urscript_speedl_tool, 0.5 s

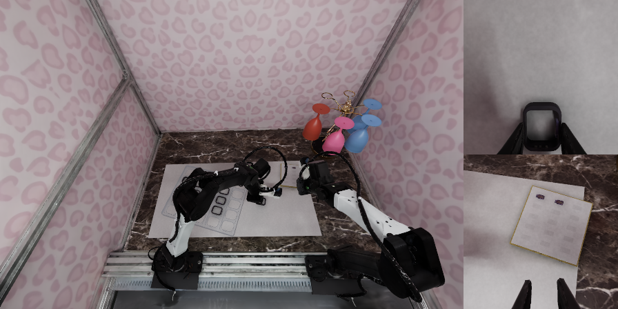R 274 780 422, -10 81 58, 98 0 17, 27. L 92 864 385, 32 94 -9, -22 -2 -98, 37. Camera 887, -4 79 61, 100 5 0

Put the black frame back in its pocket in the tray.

speedl(in_tool([0.000, 0.000, 0.000, 0.00, 0.00, 0.00]), a=5) # right
rq_move(175) # right
speedl(in_tool([-0.023, 0.019, -0.108, 0.02, 0.00, 0.02]), a=5) # left
rq_move(255) # left
